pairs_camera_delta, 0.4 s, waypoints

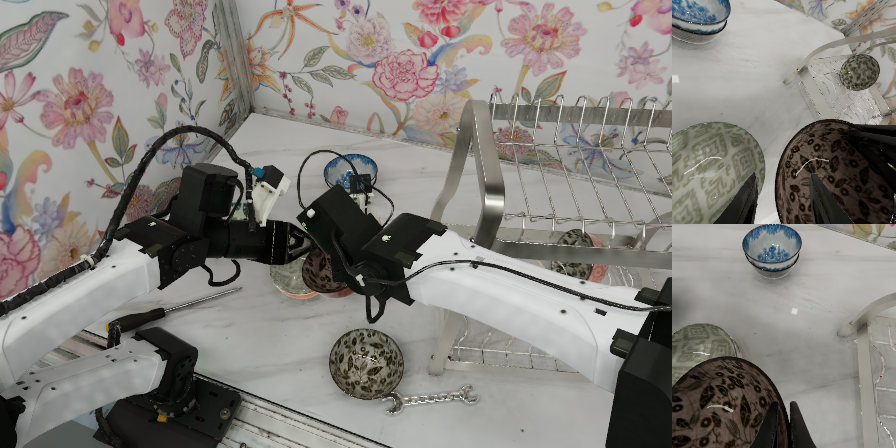R 49 40 679, 7 -7 100, 99 -7 -8, 9. L -51 30 703, 78 7 62, 62 4 -79, 38. Camera 717, -2 -65 -76

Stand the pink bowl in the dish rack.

R: position x=+2 y=+31 z=-44 rotation rx=+0.0 ry=-0.5 rz=-7.2 grip=-9 | L: position x=-24 y=-11 z=-28 rotation rx=+0.7 ry=-3.8 rz=+3.9 grip=+1
